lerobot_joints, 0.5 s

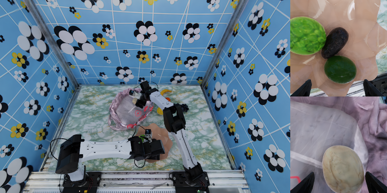R joints 26 144 124 -38 -13 -44, 533 -1 45, 37 43 -82, 91 -33 23, 84. L joints -79 102 78 -47 -16 -70, 122 -77 105, 31 -24 -92, -14 -97 20, 85. Camera -116 -48 888, 64 0 -77, 0 -100 0
{"right_j1.pos": 26.2, "right_j2.pos": 144.2, "right_j3.pos": 124.5, "right_j4.pos": -38.0, "right_j5.pos": -13.3, "right_j6.pos": -44.0, "right_grip.pos": 91, "left_j1.pos": -78.7, "left_j2.pos": 102.2, "left_j3.pos": 77.7, "left_j4.pos": -47.0, "left_j5.pos": -15.6, "left_j6.pos": -69.8, "left_grip.pos": 91}

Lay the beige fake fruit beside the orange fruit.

{"right_j1.pos": 27.1, "right_j2.pos": 149.5, "right_j3.pos": 130.7, "right_j4.pos": -37.3, "right_j5.pos": -11.8, "right_j6.pos": -42.8, "right_grip.pos": 92, "left_j1.pos": -65.3, "left_j2.pos": 94.4, "left_j3.pos": 74.3, "left_j4.pos": -50.4, "left_j5.pos": -11.1, "left_j6.pos": -52.9, "left_grip.pos": 92}
